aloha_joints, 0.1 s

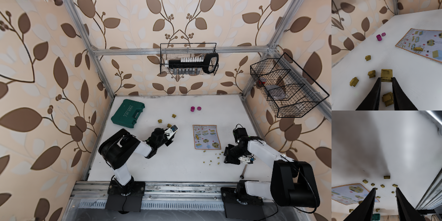R joints 1 75 35 -47 -13 104, 190 -259 38, 3 23 -97, -98 21 2, 42. L joints -36 99 27 45 0 22, 333 64 80, 72 -54 -43, -68 -66 -32, 24. Camera -135 51 881, 63 7 -78, 7 -100 -4
[-0.629, 1.720, 0.464, 0.789, 0.009, 0.380, 0.26, 0.025, 1.316, 0.614, -0.821, -0.230, 1.816, 0.45]

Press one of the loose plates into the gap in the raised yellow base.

[-0.629, 1.720, 0.464, 0.789, 0.009, 0.380, 0.00, 0.025, 1.316, 0.614, -0.821, -0.230, 1.814, 0.44]
